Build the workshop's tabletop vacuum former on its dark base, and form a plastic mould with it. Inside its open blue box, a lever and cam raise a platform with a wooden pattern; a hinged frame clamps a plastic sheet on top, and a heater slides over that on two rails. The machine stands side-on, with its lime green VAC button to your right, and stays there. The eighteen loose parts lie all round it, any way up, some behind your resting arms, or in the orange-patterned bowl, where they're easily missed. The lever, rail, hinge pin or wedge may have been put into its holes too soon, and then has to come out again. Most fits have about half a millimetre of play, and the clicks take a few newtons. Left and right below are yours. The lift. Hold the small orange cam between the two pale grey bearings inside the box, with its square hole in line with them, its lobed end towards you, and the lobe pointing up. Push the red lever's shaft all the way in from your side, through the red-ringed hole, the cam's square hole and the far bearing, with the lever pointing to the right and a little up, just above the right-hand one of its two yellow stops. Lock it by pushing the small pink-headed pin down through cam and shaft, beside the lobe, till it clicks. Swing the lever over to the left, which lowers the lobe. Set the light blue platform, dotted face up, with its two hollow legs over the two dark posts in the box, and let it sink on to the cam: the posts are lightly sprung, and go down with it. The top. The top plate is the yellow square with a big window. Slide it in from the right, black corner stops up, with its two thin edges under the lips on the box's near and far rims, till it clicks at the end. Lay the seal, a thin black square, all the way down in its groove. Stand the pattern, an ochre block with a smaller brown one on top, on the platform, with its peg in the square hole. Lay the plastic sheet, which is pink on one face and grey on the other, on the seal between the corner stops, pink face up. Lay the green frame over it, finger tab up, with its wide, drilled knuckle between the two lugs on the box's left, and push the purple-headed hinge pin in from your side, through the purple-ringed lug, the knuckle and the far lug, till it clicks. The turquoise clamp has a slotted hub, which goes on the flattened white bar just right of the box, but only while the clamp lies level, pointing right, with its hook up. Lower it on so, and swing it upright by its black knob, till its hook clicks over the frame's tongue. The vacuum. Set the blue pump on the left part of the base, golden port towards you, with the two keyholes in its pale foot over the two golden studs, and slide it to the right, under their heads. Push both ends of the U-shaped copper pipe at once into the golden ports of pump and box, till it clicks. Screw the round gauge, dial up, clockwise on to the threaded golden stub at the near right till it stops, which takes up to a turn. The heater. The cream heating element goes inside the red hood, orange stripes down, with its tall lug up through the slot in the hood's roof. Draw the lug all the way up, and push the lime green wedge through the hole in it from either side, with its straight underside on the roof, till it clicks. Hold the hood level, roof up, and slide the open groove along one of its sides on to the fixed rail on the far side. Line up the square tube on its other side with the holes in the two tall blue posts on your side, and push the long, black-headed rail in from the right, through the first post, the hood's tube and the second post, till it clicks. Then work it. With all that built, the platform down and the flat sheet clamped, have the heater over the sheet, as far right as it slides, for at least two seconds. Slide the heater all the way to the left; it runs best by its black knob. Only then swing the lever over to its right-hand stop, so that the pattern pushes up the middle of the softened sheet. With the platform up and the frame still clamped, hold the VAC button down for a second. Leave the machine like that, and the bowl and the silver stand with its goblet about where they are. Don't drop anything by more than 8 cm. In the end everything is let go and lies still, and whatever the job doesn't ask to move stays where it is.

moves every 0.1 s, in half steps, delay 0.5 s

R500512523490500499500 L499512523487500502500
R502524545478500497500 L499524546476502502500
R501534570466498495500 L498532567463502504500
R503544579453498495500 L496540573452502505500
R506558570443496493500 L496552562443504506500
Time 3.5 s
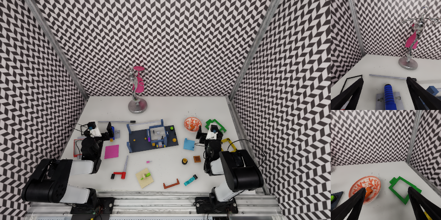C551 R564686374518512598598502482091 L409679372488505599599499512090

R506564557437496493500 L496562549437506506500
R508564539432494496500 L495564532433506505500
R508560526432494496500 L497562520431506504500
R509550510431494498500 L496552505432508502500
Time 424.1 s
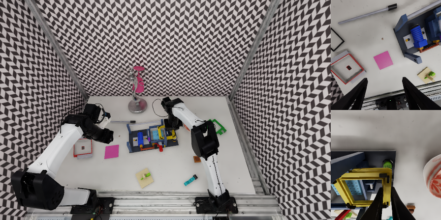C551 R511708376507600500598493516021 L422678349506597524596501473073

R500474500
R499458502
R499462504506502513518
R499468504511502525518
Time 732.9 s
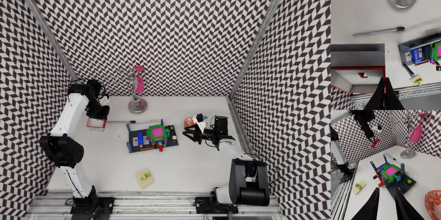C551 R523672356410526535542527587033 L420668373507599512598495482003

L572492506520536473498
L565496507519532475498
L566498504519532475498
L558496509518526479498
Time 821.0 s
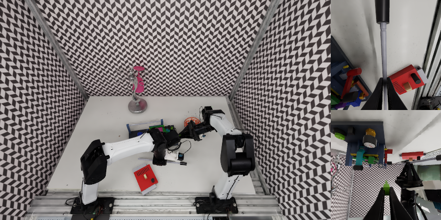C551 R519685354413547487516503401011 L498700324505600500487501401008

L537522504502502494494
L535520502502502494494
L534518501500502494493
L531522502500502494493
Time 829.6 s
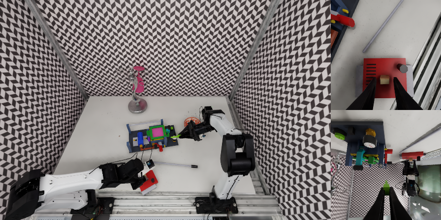C551 R519685354413547487516503401011 L476707308544586526548502412036

L493514496497504503500
L493512496
L498508495
L499504496
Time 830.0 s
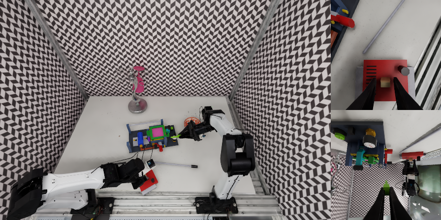C551 R519685354413547487516503401011 L476707309544586526548502413036

hold
hold
hold
L500500500500500500493
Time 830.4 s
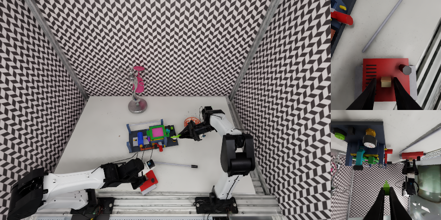C551 R519685354413547487516503401011 L475708309543587525547502412036

L500500500500500500493
hold
hold
hold
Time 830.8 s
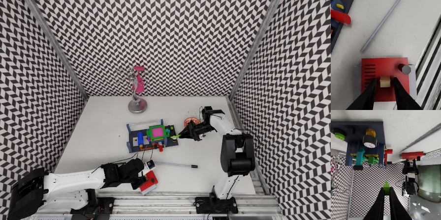C551 R519685354413547487516503401011 L476709308543587524547501412036

hold
L500500500500500500494
L500500500500500500494
hold
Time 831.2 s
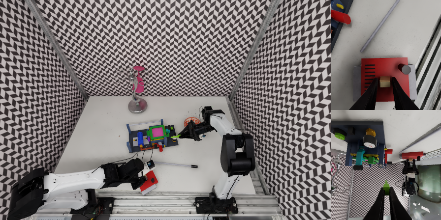C551 R519685354413547487516503401011 L476709308543587524547501412030

hold
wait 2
L500500500500500500494
L500500500500500500494
hold
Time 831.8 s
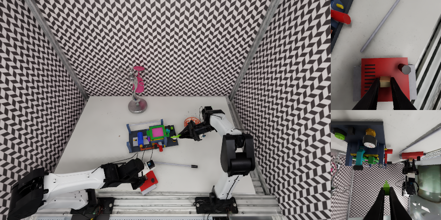C551 R519685354413547487516503401011 L476709308543587524547501412025

hold
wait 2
L499500502500498500490
L500500500500500500490
L500500500500500500491
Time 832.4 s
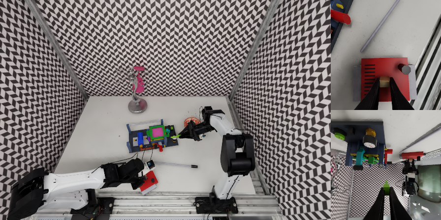C551 R519685354413547487516503401011 L476709308543587524547501412020

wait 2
L500486500
L501470498
L501456498
L503442499
L506434500
L504434499
L503448499
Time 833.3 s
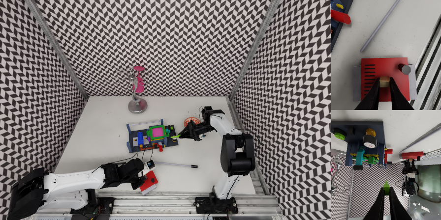C551 R519685354413547487516503401011 L475709308543587524547501412020

L504460501
L506470502
L508472503
L511470504504500495490
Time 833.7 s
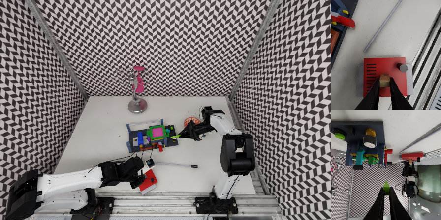C551 R519685354413547487516503401011 L475704308542588524547501412020

L513468506504500493490
L513472506504500493490
L509482503502500494490
L504492499
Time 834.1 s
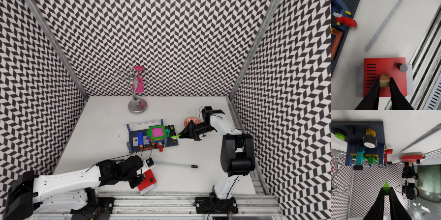C551 R519685354413547487516503401011 L474702308541589523547501411020

hold
hold
hold
hold
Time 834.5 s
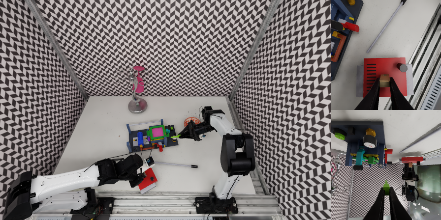C551 R519685354413547487516503401011 L475698308543587524547501412020

R478500484498490499490 L507480515
R458502469496478499490 L512462532500496500490
R440504452495468496490 L517444548
R435506444493462496490 L515442554
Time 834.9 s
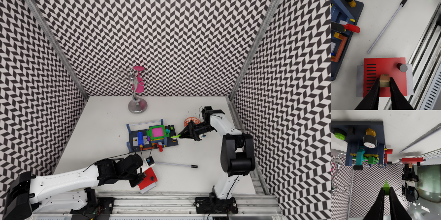C551 R519685354413547487516503401011 L475698308543587524547501411020

R451508452495470496490 L507460541498502506490
R454508448494468494490 L500470530495504509490
R456508445494468494490 L497480522495504509490
R460508450496470494490 L495486520495504509490
R464510452496476494490 L494498511496504507490
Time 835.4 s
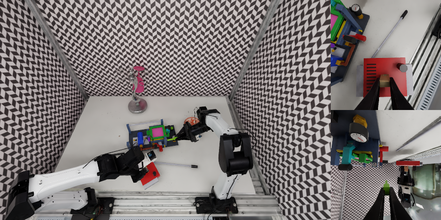C551 R512685349415547477527502404011 L479689313545585526549501413020

R471510461496482494490 L493508502496504507490
R472510465496484494490 L492514499496504505490
R475510468496486494490 L494514500496504505490
R484510478496490494490 L497512501
